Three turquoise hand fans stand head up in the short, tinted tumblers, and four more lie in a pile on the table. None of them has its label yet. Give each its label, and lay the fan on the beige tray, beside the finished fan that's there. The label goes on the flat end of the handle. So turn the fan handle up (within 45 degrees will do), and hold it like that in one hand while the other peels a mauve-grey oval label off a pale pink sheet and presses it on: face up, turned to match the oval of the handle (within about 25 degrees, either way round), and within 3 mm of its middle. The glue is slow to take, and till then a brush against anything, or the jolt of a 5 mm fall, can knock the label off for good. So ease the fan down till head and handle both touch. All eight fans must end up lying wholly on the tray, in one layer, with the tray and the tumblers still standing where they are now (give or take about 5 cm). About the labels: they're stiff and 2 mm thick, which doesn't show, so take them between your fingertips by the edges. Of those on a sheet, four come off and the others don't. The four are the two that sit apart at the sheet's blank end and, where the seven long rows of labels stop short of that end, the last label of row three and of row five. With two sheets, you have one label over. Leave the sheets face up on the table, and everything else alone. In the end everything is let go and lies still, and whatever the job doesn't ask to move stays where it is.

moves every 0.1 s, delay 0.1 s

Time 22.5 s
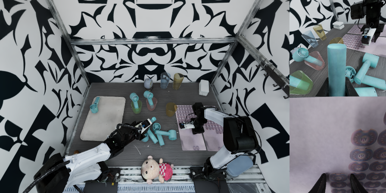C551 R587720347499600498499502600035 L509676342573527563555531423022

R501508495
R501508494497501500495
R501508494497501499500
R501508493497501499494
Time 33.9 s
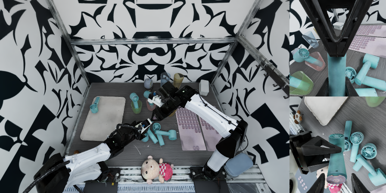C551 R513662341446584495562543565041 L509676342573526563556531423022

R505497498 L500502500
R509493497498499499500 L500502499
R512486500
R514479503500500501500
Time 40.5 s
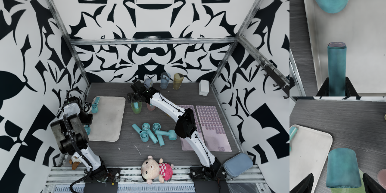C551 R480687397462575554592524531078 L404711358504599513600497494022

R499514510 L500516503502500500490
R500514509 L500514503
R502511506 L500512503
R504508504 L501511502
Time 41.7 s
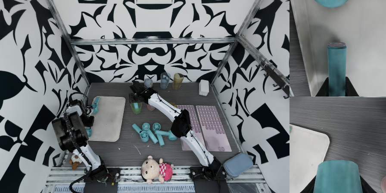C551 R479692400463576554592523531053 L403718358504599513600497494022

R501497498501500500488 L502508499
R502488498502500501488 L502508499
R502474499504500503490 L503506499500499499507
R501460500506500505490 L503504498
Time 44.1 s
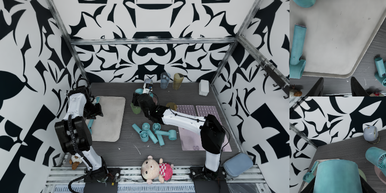C551 R491660382469527591586548515053 L428691361522597508593477530044

R521462474520520534490 L546464500495479486500
R524465471520520534490 L546465500494479486500
R526468469519519534490 L546465500493479486500
R527470468518519535490 L546465501493480486500
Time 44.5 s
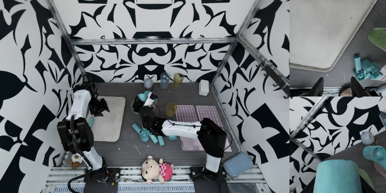C551 R495659374480507598578562511053 L440683363531595509583468546044

R521481468515516530490 L545466500492480486500
R515495468512513524490 L544468500491480486500
R509504478507509515490 L544470500490480486500
R506506487504506508490 L543471501490480486500
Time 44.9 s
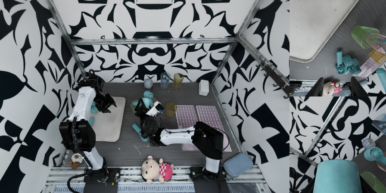C551 R500656364494490599562577512053 L453674365540591512569461561044

R505498495503504506490 L543470501490481486500
R503496497502502505490 L543469501490481486500
R499501497 L542468501489482486500
R497503498 L540470500489483486500
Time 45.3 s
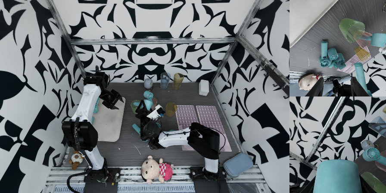C551 R502655362500487599558581511053 L466667367549586513554459574044

R496504498 L530477498491486489500
R496504498 L526482498492488490500
R496502498 L523484500494490492500
R498500499 L523483502496492493500
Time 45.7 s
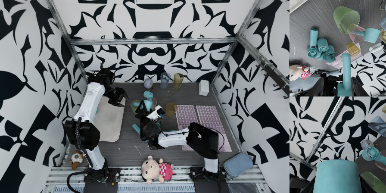C551 R501656362500486599558581511053 L474662368555583513540461583044

L521484503497494494500
L518488502498496495500
L516492500499497495500
L515494499499498496500
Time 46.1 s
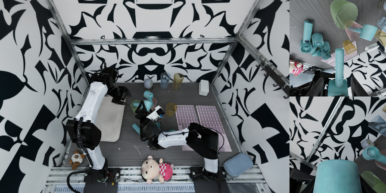C551 R501656362500486599558581511053 L479660369557581514534462586044

L515495498499499496500
L514496497499500497500
L514497497499500497500
L511497496
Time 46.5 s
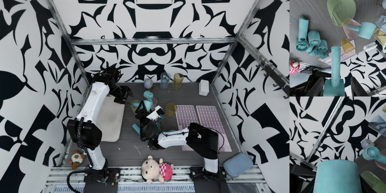C551 R501656362500486599558581511053 L483659370558580515532461586044

L508498496
L506497496
L505496496
L505496495
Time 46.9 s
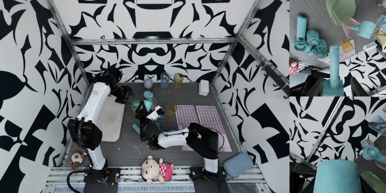C551 R501656362500486599558581511053 L484660370558580515531461586044

L505496495
L504496495
L503497496
L501497497
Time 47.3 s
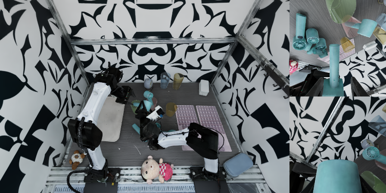C551 R501656362500487599558581511053 L485659369559579514531461587044

L500498497
L499498498
L499498498
L499498499
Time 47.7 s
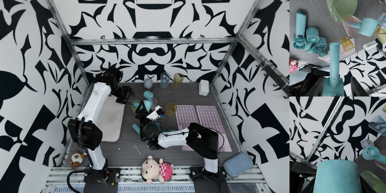C551 R501656362499487599558581511053 L485659369560579514531461587044

L499498499
L500498499
L500498500
L500498500
L500498500
L500498500
L500498500
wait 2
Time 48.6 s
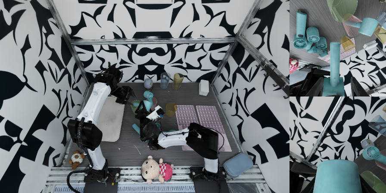C551 R501656362499487599558581511053 L485659369560579514531461587044

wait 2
L508505500501501501500
L516510500
L521515499501502501500
L521519501501501502500
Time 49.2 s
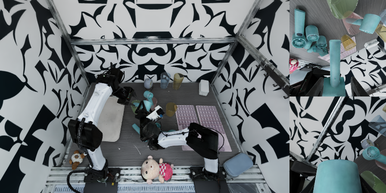C551 R501656362499487599558581511053 L489660367560579512533461586044

L516519505
L513518507502499502500
L509516508
L507515507501499501500
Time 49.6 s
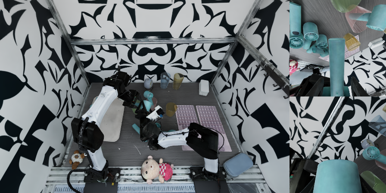C551 R501656362499487599558581511053 L495665366560579510535462585044

L503511505
L500508503
L499507502
L498506502
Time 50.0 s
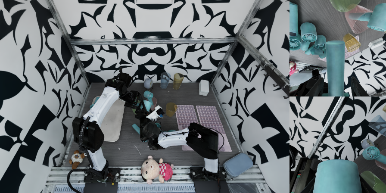C551 R501656362499487599558581511053 L497668367560579510535462585044

L498504502
L498503502
L498503502500499502467
L498503502500499502467
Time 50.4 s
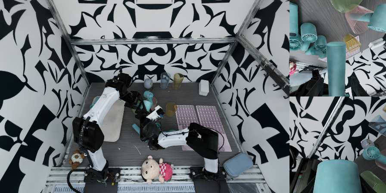C551 R501656362499487599558581511053 L497668367560579510535462585036

L498503502500499502482
L499503502500500502490
L499503502500500501490
L499503502500500501490
L500502501
L500502501
R500500499500500500528 L499502501
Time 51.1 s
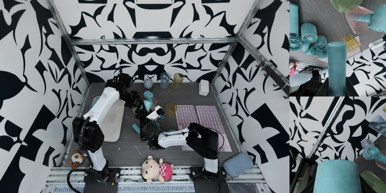C551 R501656362499487599558581511053 L496668367560579510535462586022

R500500500500500500528 L498501501
R503501489500501500515
R506503478500502500500
R507508470498502500500 L502498499
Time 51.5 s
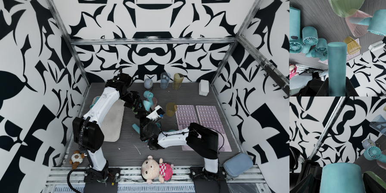C551 R501655361499486599556582513078 L495669367557581512535462585022

R509515467496502498500 L502498499
R515522472493502498500 L502498499
R520525475491501498500 L503498499
R526532481487501499500 L503498499
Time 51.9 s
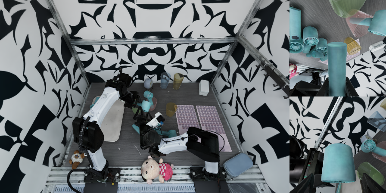C551 R501659352496488599555582512077 L495669367557581512536463586022

R528539484484500499500 L503498500
R522535490487501498500 L502498500
R526540493485501496500 L502498500
R531546495483501495500 L501497500
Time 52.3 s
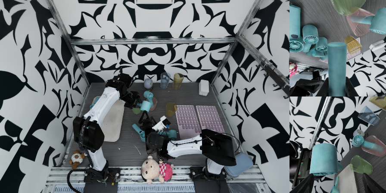C551 R506664347494499600551586504077 L496669367559580510536463586022

R529541496486501494500 L500497501
R533537498484502496462 L500497501
R537539501482502496462 L500498501
R545541504478504497480 L503499501506505499490
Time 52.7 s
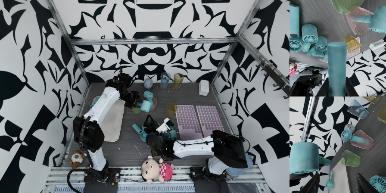C551 R512672346491513599549587493049 L496669367559580510536463586022

R548541504476504498500 L505499503513511498490
R548542503474505497500 L508500502518516497490
R548543501473505497500 L508500501521518497490
R547541500472506497500 L509497498523520496490
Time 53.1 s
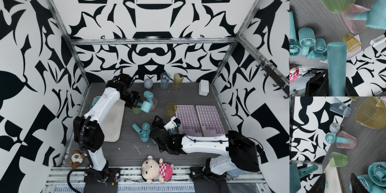C551 R523678349493534594544585473039 L497670368561578511543455579022

R546538499472507497500 L511492498526521495490
R545535498472507498500 L512492497527522494490
R543530497472507499500 L512492497527522494490
R542527496472507500500 L512494498527522494490
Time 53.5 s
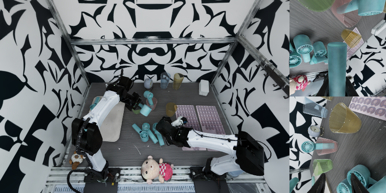C551 R535687352498557582540576448039 L500671367566574513555440559022

R540525495473507500500 L512493498527522494490
R539525493473507500500 L513493497527522494490
R538525492472507499500 L513492497527522494490
R538523491472507500500 L513492496527521494490
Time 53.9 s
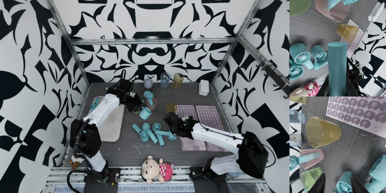C551 R546693354501576565531562428039 L502672366572568513561429534022

R538524491472507500500 L512492496528521493490
R539528489471507499500 L512492496527520493490
R538529487470506498500 L512491496528520493490
R537527486470506498500 L512491496528520493490
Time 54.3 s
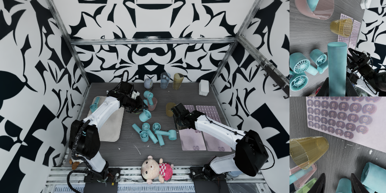C551 R557697356501589545518545412039 L505673365577562512562422507022

R537525485470505499500 L512491495528521493490
R537525484471505500500 L512491495528521492490
R537525484471505500500 L512491495528520492490
R532526485475504499500 L512493494527520492490
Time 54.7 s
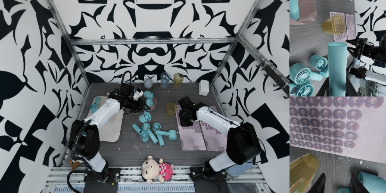C551 R567703357500597523506523403039 L508674364582556509557420480022

R528526487478503499500 L512494493527520492490
R521527487484501498500 L512493493528520492490
R518527490488500498500 L512495493527520492490
R512526490492499497500 L512496493527520492490
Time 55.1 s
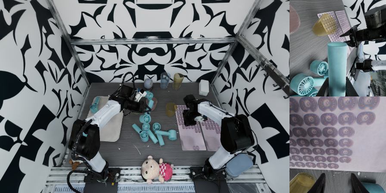C551 R574710358498600508500508400039 L510674362586550505547425454022

R510527491494499496500 L512498493527520492490
R510527487493499496500 L512502493526520492490
R510526483492499495500 L512505492525519493490
R510520483492499495500 L512506492525519493490
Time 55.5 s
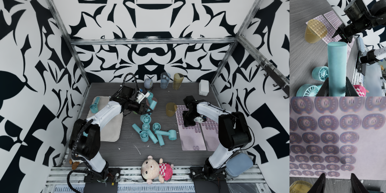C551 R574715359497600507500507400039 L513673360590544500532436430022

R510515483493499495500 L512506492525519493490
R510512484493499496500 L512505492525519492490
R510512484493499496500 L512506491525519492490
R510512483493499495500 L512506491524519492490
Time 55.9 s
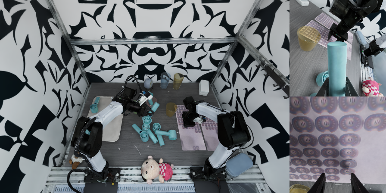C551 R574716359497600507500507400039 L516674359591541494516451414022

R511512483493499495500 L512506490524519492490
R510510485493499495500 L511506490523518492490
R509506490495499496500 L510504491523516491490
R507502493497500497500 L509501493520514492490
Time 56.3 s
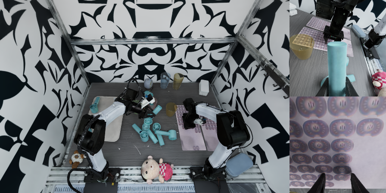C551 R575719356499600502501502400039 L519677356591538487499469405022

R504500495 L509502493517512493490
R502499497 L509505493514512494490
L508504494512510494490
L506501495508508495490
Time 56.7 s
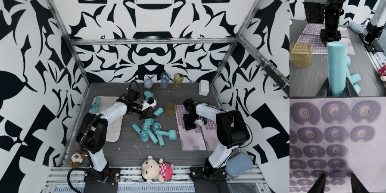C551 R577719355501600500501500400039 L521679355591537482488483402022

L504497497506505496490
L504495497504504496490
R499499501 L504495498502503497490
L504495498502503497490
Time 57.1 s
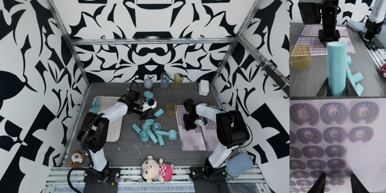C551 R577719355502600499501499400039 L521679354591536481484488402022

R499499501 L503496498501502497490
R499499501 L502498499
hold
hold
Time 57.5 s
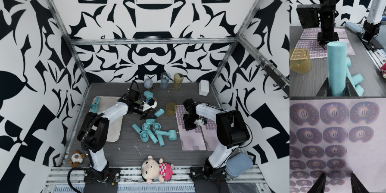C551 R577719355502600499501499400039 L522678354592534479481490402022

L500502500
L499502499
L499503499
L499503499
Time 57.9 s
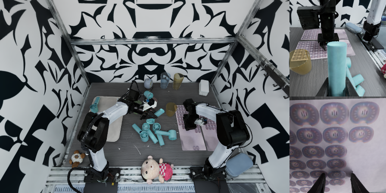C551 R577719355502600499501499400039 L522678354592533479481491402022

L499503499
L499503499
L499503499
L499502499
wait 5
R500506500499500500500
R500511499497500499500
R500511498497500499500
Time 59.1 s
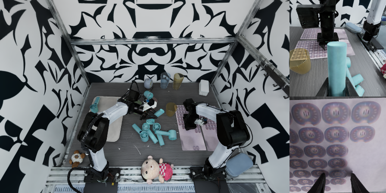C551 R577719355501600500501500400039 L522678354592533479481490402022

R500511496496500499500
R501509496496500499500
R501509496496500499500
R501509496496500499500
R501509496496500499500
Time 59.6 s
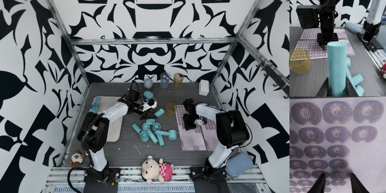C551 R577720355501600500501500400039 L522678354592534479481490402022

R501507497497500499494
R501507497497500499494
R501507496497500499494
R501507494497500500500
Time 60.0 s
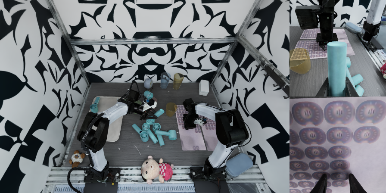C551 R577720356502600500501500400033 L522678354592534479481490402022

R501507494497500500495
R501508493496500500500
R501508493496500500494
R501508492496500500495
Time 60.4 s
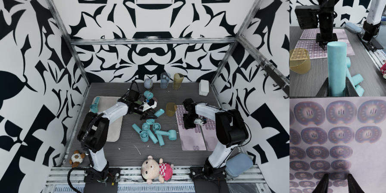C551 R577720356502600500501500400029 L522678354592534479481490402022

R500508492496500500493
R501508492496500500494
R500502493498500500494
R500496494500500500504
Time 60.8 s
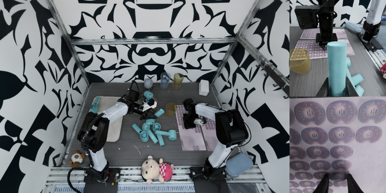C551 R577720356502600501501501400027 L522678354592534479481490402022

R500491494501500501500
R501486494
R500478494503499501500
R499471495505499502500
R495463496507495504500
R493459496507492505500
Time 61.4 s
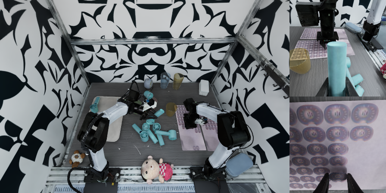C551 R577717355501600502501502400027 L522678354592534479481490402022

R487457495506486506500
R482455496506481507500
R475451499507476509500
R472450499508473510500
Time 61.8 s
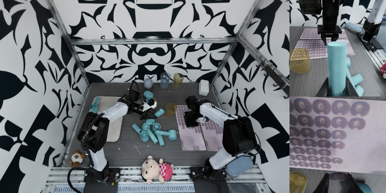C551 R574707354496600507511507401027 L522678354592534479481490402022

R471450498508472510500
R471451497508471510500
R471450496508471510500
R471450496508471510500
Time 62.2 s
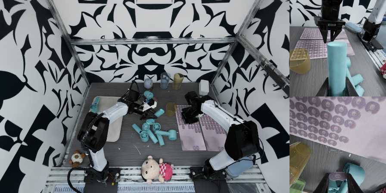C551 R566695355486598510534514407027 L522678354592534479481490402022

R471449495509471510500
R471449494509470511500
R471450493509470511500
R471451493509470511500
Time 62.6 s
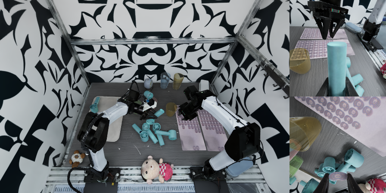C551 R558683356475596511555523419027 L522678354592534479481490402022

R469453492509471511500
R469456492508471511500
R467461492508471510500
R467463493508471510500
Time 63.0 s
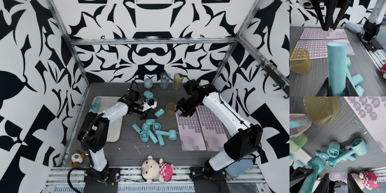C551 R550671355464593510571534438027 L522678354592534479481490402022

R464465492508470510500
R463466493509471511500
R466472493508474510500
R470477494507479509500
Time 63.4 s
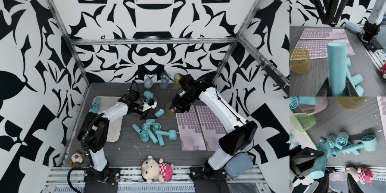C551 R540663355456590505581542460027 L522678354592534479481490402022

R476481495507483508500
R480485497506487507500
R482487498506490506500
R483488500506492506500
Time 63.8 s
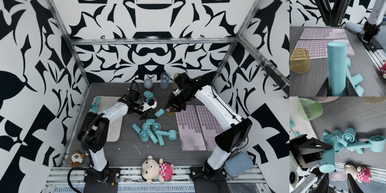C551 R534661355452588501584546472027 L522678354592534479481490402022

R486488500506494506500
R487489501506495506500
R488491502505496506500
R487494501505497505500
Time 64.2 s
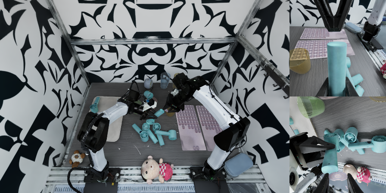C551 R532662354452588500585547475027 L522678354592534479481490402022

R489495501504497505500
R490495500504497505500
R492492501504498505500
R493491501504498505500
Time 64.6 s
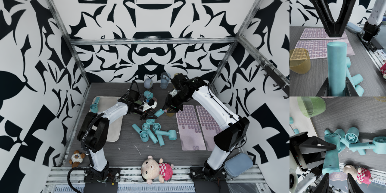C551 R530663354452588500585547476027 L522678354592534479481490402022

R493490501504498505500
R493490500504498505500
R494491500504498504500
R496492499503498503500
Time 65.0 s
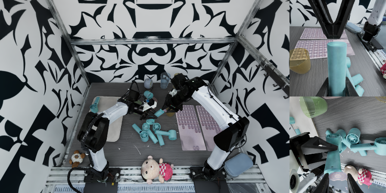C551 R529663355450587500584549477027 L522678354592534479481490402022

R498492499502499502500
R500493499
R501493499
R501494499
